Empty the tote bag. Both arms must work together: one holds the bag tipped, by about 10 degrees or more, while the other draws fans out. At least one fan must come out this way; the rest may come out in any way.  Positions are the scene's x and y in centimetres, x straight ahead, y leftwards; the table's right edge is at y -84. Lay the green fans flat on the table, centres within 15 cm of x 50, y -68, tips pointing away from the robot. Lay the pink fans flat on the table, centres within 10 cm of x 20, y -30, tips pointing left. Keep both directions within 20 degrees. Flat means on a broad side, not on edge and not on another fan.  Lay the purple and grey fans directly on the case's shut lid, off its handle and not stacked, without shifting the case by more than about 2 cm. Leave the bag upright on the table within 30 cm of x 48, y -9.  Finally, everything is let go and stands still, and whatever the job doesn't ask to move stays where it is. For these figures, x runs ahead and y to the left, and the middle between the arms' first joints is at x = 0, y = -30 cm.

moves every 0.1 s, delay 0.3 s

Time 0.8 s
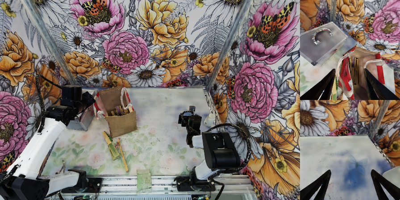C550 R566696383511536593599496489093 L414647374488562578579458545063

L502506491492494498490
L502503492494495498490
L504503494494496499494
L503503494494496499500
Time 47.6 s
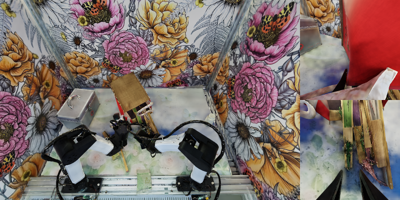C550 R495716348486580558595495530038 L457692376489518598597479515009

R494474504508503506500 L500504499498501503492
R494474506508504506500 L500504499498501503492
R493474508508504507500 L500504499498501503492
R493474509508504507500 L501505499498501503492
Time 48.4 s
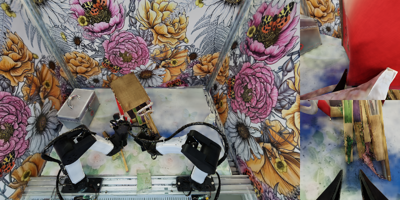C550 R496715345486580558595495529038 L457692376489518598597479515009

R494490505503501503500 L500504499498501503492
R494494504502500502500 L500505499498501503492
R495496503 L500504499498501503492
R496498502 L500504499498501503492
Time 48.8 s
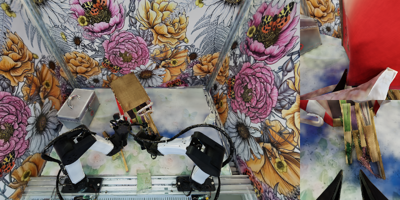C550 R495710346485577562596497527038 L457692376489518598597479515009

R498500500 L500504499498501503492
L500504499498501503492
L500505499498501503492
L500505499498501503492
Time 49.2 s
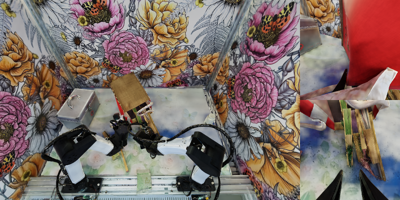C550 R494708347484575564596498526038 L457692376489518598597479515009

R496510506499497500500 L500504499498501503492
R494517511499495500500 L500504499498501503492
R492523514499494500500 L500504499498501503492
R495521509498495499500 L500505499498501503492
R495517509498496499500 L500504499498501503492
R495513509498496500500 L500504499498501503492
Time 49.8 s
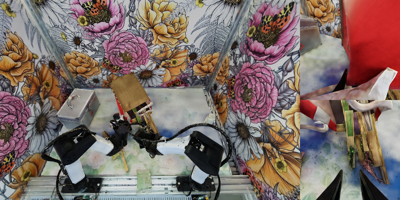C550 R492709349482574564596499528038 L457692376489518598597479515009

R496513511498497499500 L500505499498501503492
R498512507498498499500 L500504499498501503492
R498512503498498499500 L500504499498501503492
R499515500498498499500 L500504499498501503492
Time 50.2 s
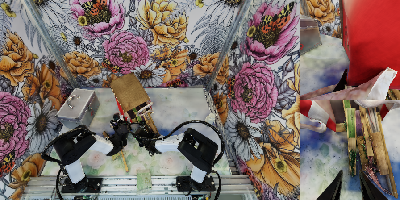C550 R491713353480574564595499530038 L457692376489518598597479515009

R500515499497498499500 L500504499498501503492
R501516498497498498500 L500505499498501503492
R502516498497498498500 L500505499498501503492
R503518498497498498500 L500504499498501503492
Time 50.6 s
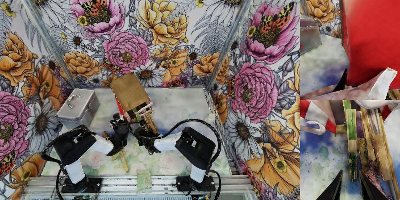C550 R490714354480574565595500530038 L457692376489518598597479515009

R503518497497498498500 L500504499498501503492
R504517497497498498495 L500504499498501503492
R505516496497498498495 L500505499498501503492
R506515496496498497492 L500504499498501503492
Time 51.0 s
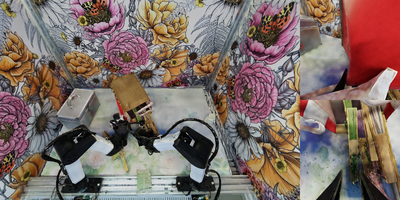C550 R489715355479573565595500530038 L457692376489518598597479515009

R507516495496498497492 L500504499498501503492
R508517495496498496492 L500504499498501503492
R508517495496498496492 L500505499498501503492
R507515495496499497492 L500505499498501503492
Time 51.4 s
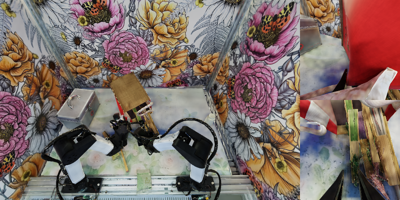C550 R489715355478573565595501531030 L457692376489518598597479515009

R506511495497499498492 L500504499498501503492
R505511494496499497492 L500504499498501503492
R505511494496499497492 L500504499498501503492
R505510494496500497494 L500504499498501503492
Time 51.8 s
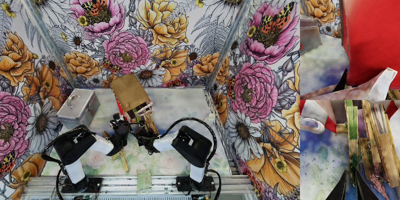C550 R489716355478573565595500531018 L457692376489518598597479515009

R505510493496499497495 L500505499498501503492
R505510493496499497495 L500504499498501503492
R506510494497500496495 L500504499498501503492
R507510494497500496500 L500504499498501503492
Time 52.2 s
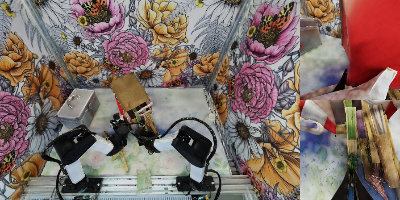C550 R489716356478572565595501531007 L457692376489518598597479515009

R507509495497500496500 L500504499498501503492
R507509495497501496500 L500505499498501503492
R507509495497500496500 L500505499498501503492
R507509495497500496506 L500504499498501503492
R507509495497501496500 L500504499498501503492
R507509495497500496500 L500504499498501503492
R507509495497500496500 L500504499498501503492
R507509495497500496500 L500505499498501503492
R507509495497500496500 L500505499498501503492
R507509495497500496500 L500504499498501503492
R507509495497500496500 L500504499498501503492
R506500495497500496500 L500505499498501503492
R506491495497500496500 L500504499498501503492
R506482496497500496500 L500504499498501503492
R506474496498501497500 L500504499498501503492
R505473492500501499520 L500504499498501503492
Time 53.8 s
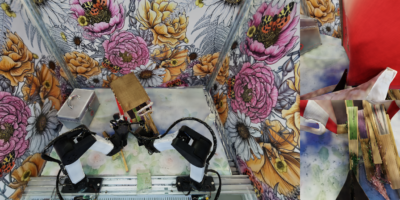C550 R489716356477573565595502532000 L457692376489518598597479515009

R502472492502501501520 L500505499498501503492
R498470494505501504512 L500505499498501503492
R495471498506502506500 L500504499498501503492
R495472499507502507520 L500504499498501503492
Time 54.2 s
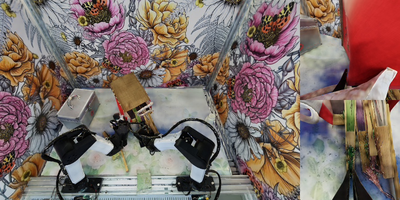C550 R493717352483579559594496533013 L457692376489518598597479515009

R495472501507503507520 L500504499498501503492
R495471500507503507511 L500504499498501503492
R494470501508503508500 L500504499498501503492
R494470501508503508500 L500504499498501503492
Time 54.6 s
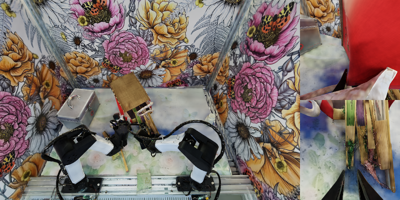C550 R494716348484581557594495534033 L457692376489518598597479515009

R495471503508503507500 L500504499498501503492
R494472506509504507500 L500505499498501503492
R493472509509504507500 L500504499498501503492
R493473510509504507500 L500504499498501503492
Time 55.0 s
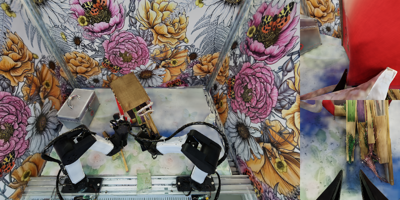C550 R495715345483581556594496535038 L457692376489518598597479515009

R492472510509504507500 L501504499498501503492
R492472511509503507500 L501504499498501503492
R492475510508503507500 L500505499498501503492
R493482508506502505500 L500504499498501503492
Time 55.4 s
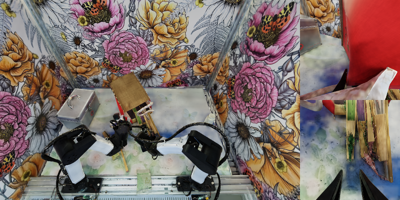C550 R495715344483581556594495534038 L457692376489518598597479515009

R494490506503501504500 L500504499498501503492
R494494504502500503500 L500504499498501503492
R495495503 L500504499498501503492
R495496502 L500504499498501503492
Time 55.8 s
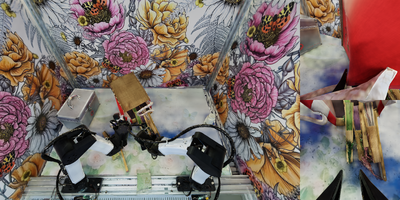C550 R495710346482577561595497532038 L457692376489518598597479515009

R497497501 L500504499498501503492
R498499500 L500504499498501503492
R500500500 L500504499498501503492
L500504499498501503492
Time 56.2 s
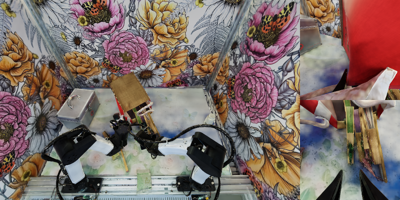C550 R493709347480575563595499532038 L457692376489518598597479515009

L500504499498501503492
R499506505495500498500 L500504499498501503492
R497511511490500496500 L500504499498501503492
R494518514485499496500 L500504499498501503492
R498529513481499494500 L500504499498501503492
R504532501483497493500 L500504499498501503492
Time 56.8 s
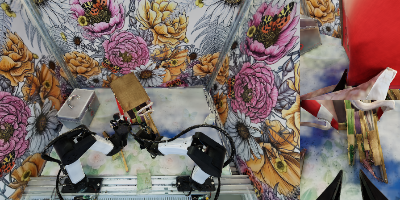C550 R492707348479575563595500531038 L457692376489518598597479515009

R504531497487496492500 L500504499498501503492
R503527497491496492500 L500504499498501503492
R502524500493496493500 L500504499498501503492
R503524498494497494500 L500505499498501503492
